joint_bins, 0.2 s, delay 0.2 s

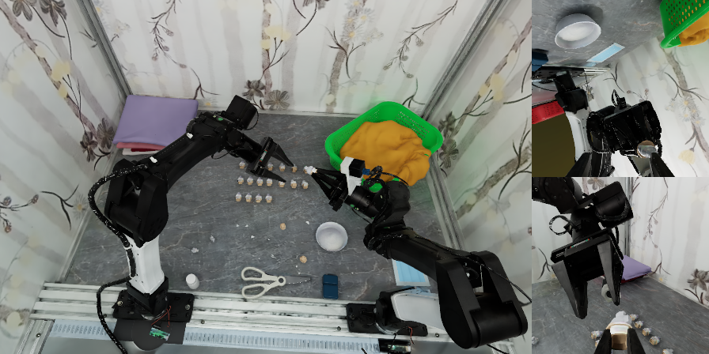R joints 15 72 21 58 -45 4, 294 -104 240, 50 86 8, 86 -50 1, 13. L joints -27 107 94 -50 62 -94, 309 -20 223, -22 -86 -46, 83 -41 38, 39. Camera -155 18 877, 56 1 -83, 5 -100 2

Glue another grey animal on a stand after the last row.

152 135 124 125 175 126 19 135 111 100 136 122 161 106
